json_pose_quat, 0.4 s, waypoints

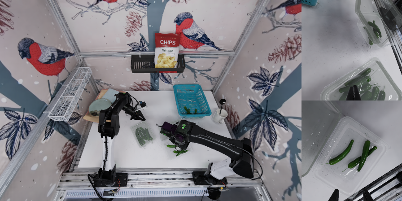R 169 -117 161, 20 -16 -97, -61 -79 1, 27. L 357 105 124, -33 -79 -52, -91 11 41, 0. Camera -107 60 898, 64 -1 -77, -2 -100 0
{"right": {"position": [0.169, -0.117, 0.161], "rotation": [0.045, 0.939, -0.318, 0.120], "gripper": 0.027}, "left": {"position": [0.357, 0.105, 0.124], "rotation": [0.462, 0.648, -0.582, 0.164], "gripper": 0.000}}

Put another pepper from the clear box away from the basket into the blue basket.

{"right": {"position": [0.142, -0.086, 0.128], "rotation": [0.047, 0.933, -0.335, 0.122], "gripper": 0.026}, "left": {"rotation": [0.462, 0.648, -0.583, 0.164]}}
